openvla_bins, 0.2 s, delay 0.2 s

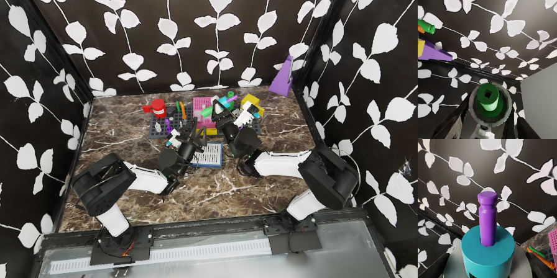R 40 -116 782, -35 -87 34, 41 18 90, 75. L -35 -52 790, 40 -87 28, -49 -46 -74, 54. Camera 880, -1 -55 -84

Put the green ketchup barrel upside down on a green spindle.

128 128 128 128 128 128 96 133 119 129 129 133 127 152
